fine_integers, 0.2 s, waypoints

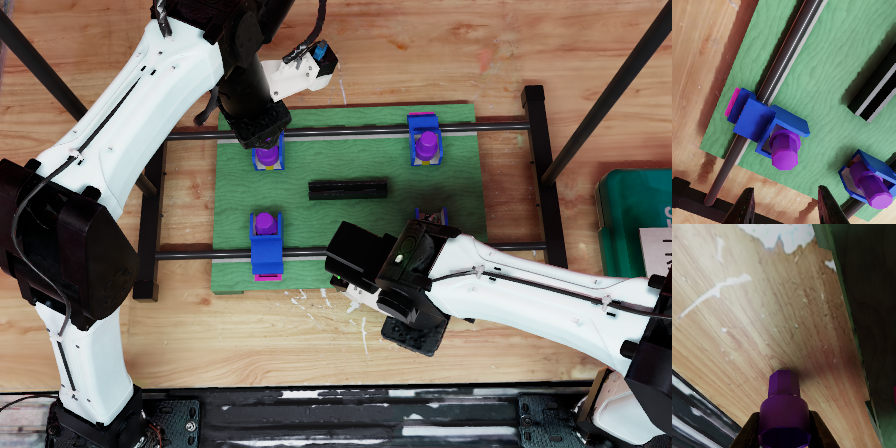R 127 -88 44, -6 -13 -99, 91 -41 0, 31. L 367 119 132, 4 -4 -100, -87 -50 -2, 37. Camera -7 3 846, 32 3 -95, -1 -100 -3
12721,-8779,4437,25698,16529,-1825,3069,36680,11908,13154,27048,-15641,947,3681

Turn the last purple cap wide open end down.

12799,-8986,5750,25598,16383,-1903,1880,36662,11918,13153,27048,-15640,924,3776
